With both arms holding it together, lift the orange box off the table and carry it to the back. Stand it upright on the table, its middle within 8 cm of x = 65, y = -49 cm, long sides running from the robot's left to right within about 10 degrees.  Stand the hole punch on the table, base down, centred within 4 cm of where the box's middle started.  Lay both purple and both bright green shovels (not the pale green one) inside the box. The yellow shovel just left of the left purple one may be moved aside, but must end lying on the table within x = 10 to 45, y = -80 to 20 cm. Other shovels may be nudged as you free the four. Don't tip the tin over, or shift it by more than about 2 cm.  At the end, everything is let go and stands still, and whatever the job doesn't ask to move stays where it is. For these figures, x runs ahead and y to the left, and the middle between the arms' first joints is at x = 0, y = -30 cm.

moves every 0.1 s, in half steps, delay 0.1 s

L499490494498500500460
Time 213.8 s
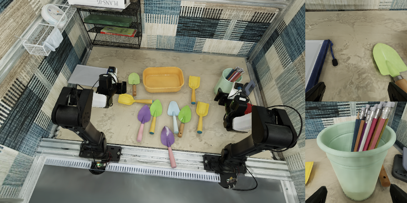C560 R611690378519525595598500480092 L453698397511552585599499488092

L499480488494500501460
L504454465486502502467
L510426450482502504487
L538420423474502505493
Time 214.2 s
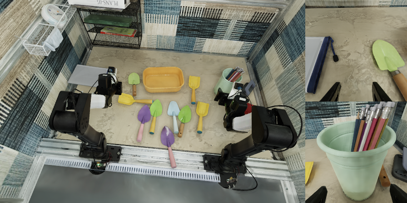C560 R611690378519525595598500480092 L453695394511555583599499487044

L563440396462502506500
L582492372449500508500
L583528364441494511500
L579546364441490515500
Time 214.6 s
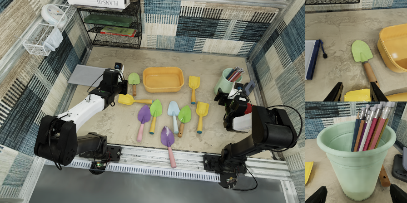C560 R611690378519525595598500480092 L468682381517563576598499479041

L574542369445486516500
L571532379451482516500
L569526385455480515500
L570520387457480515500
